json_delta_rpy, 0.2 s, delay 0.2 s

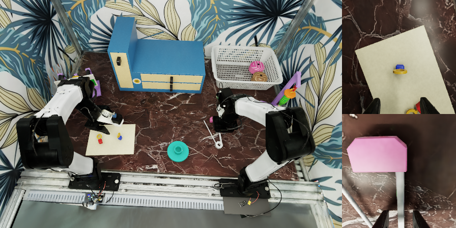R 249 -224 19, 2 4 -100, 8 -100 -4, 26. L 199 264 101, -9 -39 -92, -97 25 0, 43. Camera -173 6 848, 52 0 -86, 4 -100 2

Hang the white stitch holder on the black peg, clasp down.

{"right": {"position": {"x": -0.4, "y": -0.5, "z": 0.7}, "grip": 0.28}}
